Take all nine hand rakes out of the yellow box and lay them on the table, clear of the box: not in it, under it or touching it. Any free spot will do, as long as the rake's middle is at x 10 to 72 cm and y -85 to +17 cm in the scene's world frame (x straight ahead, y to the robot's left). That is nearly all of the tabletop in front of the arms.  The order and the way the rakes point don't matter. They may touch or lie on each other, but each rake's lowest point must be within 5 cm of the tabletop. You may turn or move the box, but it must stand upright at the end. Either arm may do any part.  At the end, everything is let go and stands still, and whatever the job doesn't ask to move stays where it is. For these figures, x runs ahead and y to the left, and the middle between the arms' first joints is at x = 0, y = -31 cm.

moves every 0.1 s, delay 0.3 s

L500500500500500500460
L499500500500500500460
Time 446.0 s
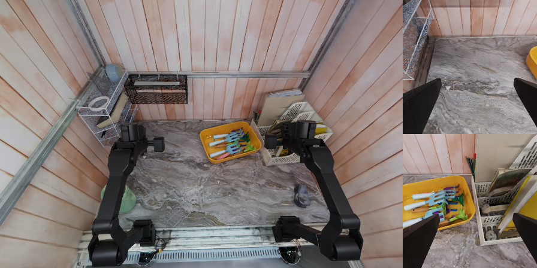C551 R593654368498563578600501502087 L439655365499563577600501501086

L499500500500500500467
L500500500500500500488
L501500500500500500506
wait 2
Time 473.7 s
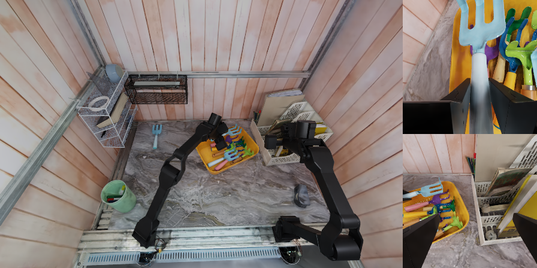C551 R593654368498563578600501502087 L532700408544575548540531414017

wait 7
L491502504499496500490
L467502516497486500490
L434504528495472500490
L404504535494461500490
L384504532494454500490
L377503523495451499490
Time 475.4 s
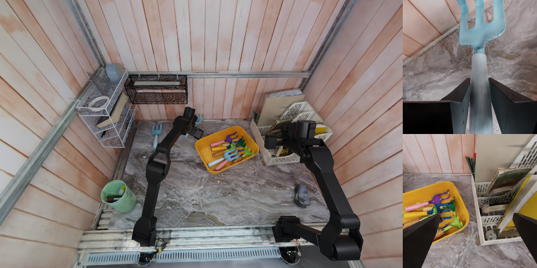C551 R593654368498563578600501502087 L471702423496581559593525472017

L480500497501492500490
L497500499
L502499500
hold
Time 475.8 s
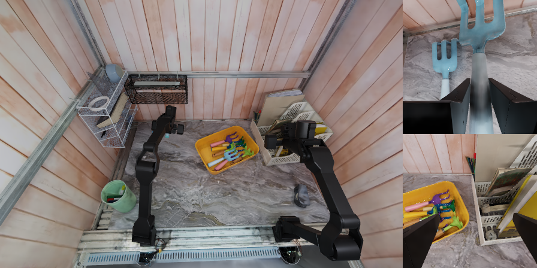C551 R593654368498563578600501502087 L446701421476580555596526504017

hold
hold
L501513502
L501544504
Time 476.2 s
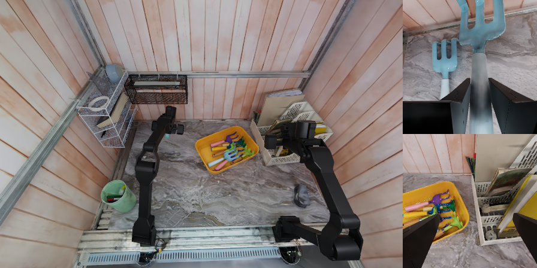C551 R593654368498563578600501502087 L447701421476580555596526503017

L502566502
L499560499
L500528499
L499503500
hold
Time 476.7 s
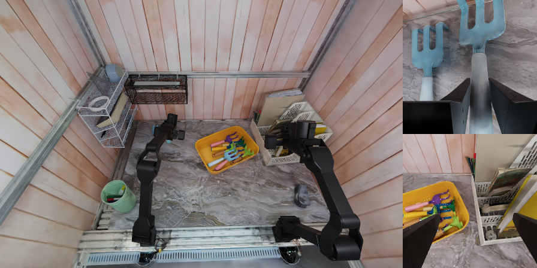C551 R593654368498563578600501502087 L447722421476580554596527503017

hold
hold
hold
L500501500499500500521
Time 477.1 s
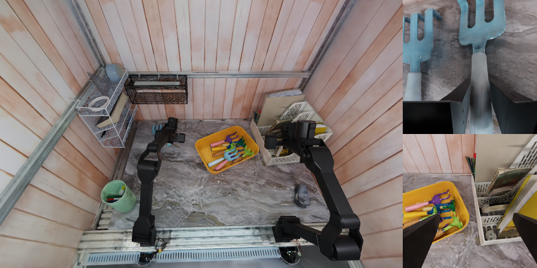C551 R593654368498563578600501502087 L447722421476580555596526503017

L500499501500500500521
L503494499500500500519
L506490498
L506486498
L507485499
L506486499
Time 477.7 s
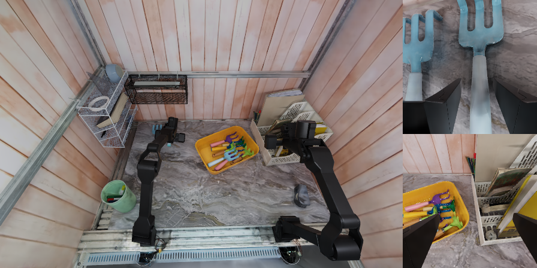C551 R593654368498563578600501502087 L448721421476580555596526503037

L507486498
L506485498
L505487499
L503493500
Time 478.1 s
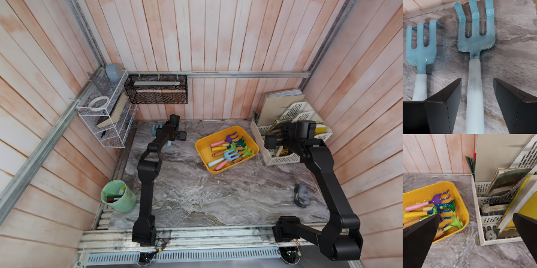C551 R593654368498563578600501502087 L451715420476580555596527503037

L501498500
hold
hold
L505498498498503499500
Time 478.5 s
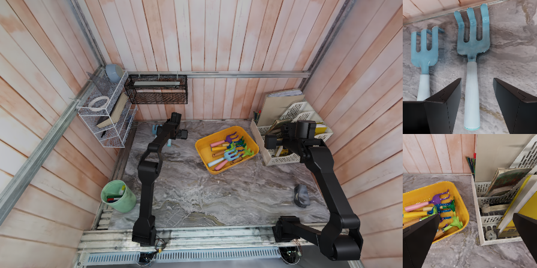C551 R593654368498563578600501502087 L452712420476580555596527503037

L522496493495510499500
L544490485492519499500
L564485473488528499500
L575479462486534498500
L579476449485538497500
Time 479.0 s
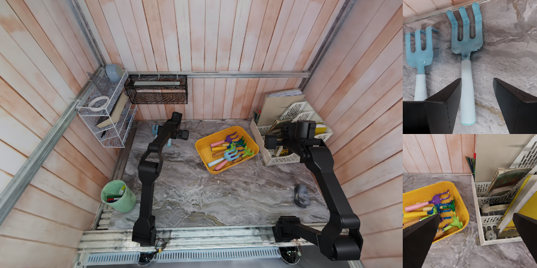C551 R593654368498563578600501502087 L460710417484584552596525490037

L576473440485540497500
L570471434485539496500
L560471433487536496500
L547473438489530495500
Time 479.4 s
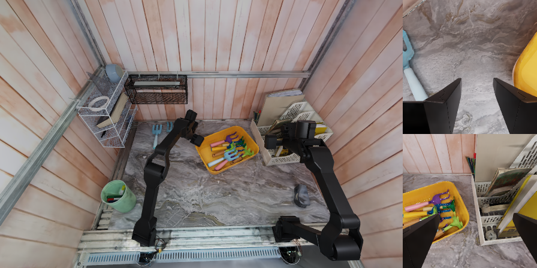C551 R593654368498563578600501502087 L492701399511593535579513440037

L532478450492523496500
L518486469495514497500
L506494488498506499500
L501498499
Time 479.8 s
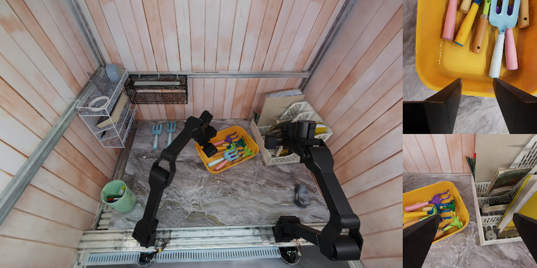C551 R593654368498563578600501502087 L512690375527596511546497411037

hold
hold
hold
hold
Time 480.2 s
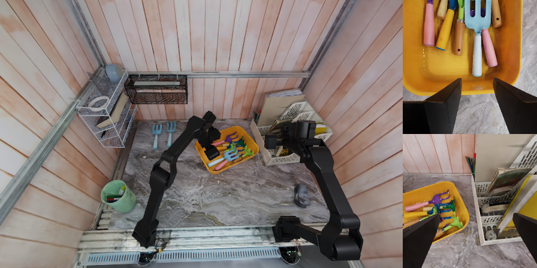C551 R593654368498563578600501502087 L514689372529595508542495409037

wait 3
L503507502
L511526506
L520549509499500498500
L525566508499499497500
L523569503499499497500
L519560498
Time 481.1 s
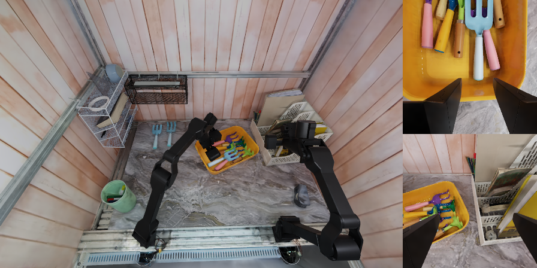C551 R593654368498563578600501502087 L518698374530595508541495409037

L512540496499501498500
L505516498
L501503500
hold
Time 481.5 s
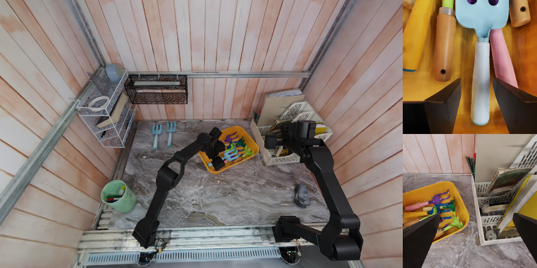C551 R593654368498563578600501502087 L525722374532594507542492409037

hold
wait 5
L500500500500500501463
L500500500500500500463
L500500499500500500479
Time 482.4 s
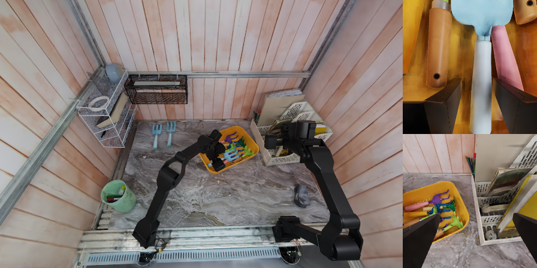C551 R593654368498563578600501502087 L525723374533594507542492410037

L499501499500500500483
L500499500500500500483
L500500500500500500483
hold
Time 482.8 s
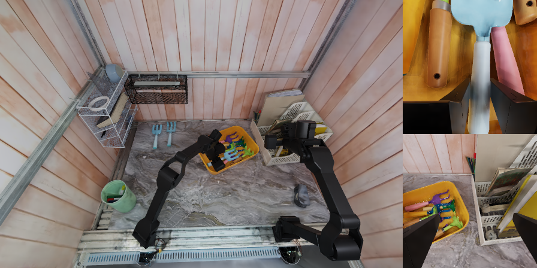C551 R593654368498563578600501502087 L525723374533594507542492410018

L502488502
L503458505503500497490
L503423506507500494490
L500403501509500493490
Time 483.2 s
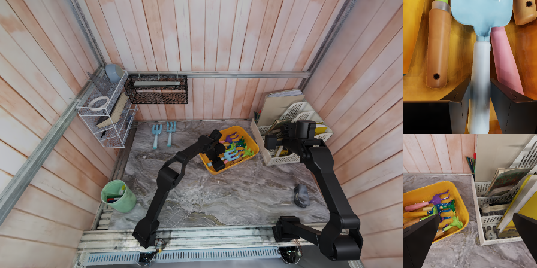C551 R593654368498563578600501502087 L526722374533594507542492410018

L496409495508500493490
L495438492505500495490
L498474496502500498490
L499496500
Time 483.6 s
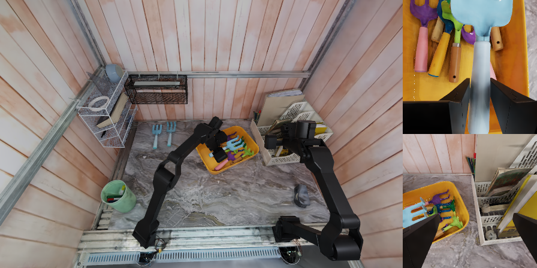C551 R593654368498563578600501502087 L526688375541590516541497409018

hold
hold
hold
hold
